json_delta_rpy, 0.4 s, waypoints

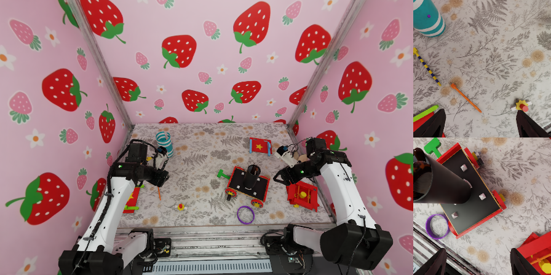R 232 -282 198, 28 37 -89, 52 -84 -19, 70. L 253 256 191, 45 -26 -86, -49 -87 0, 76. Camera -132 66 863, 67 -2 -74, -2 -100 1

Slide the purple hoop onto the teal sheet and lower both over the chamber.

{"right": {"position": {"x": 2.2, "y": 8.7, "z": -4.7}, "rotation": {"roll": -12.2, "pitch": -9.5, "yaw": 20.4}}, "left": {"position": {"x": 0.0, "y": 0.9, "z": 0.2}, "rotation": {"roll": -0.2, "pitch": -0.2, "yaw": -0.1}}}
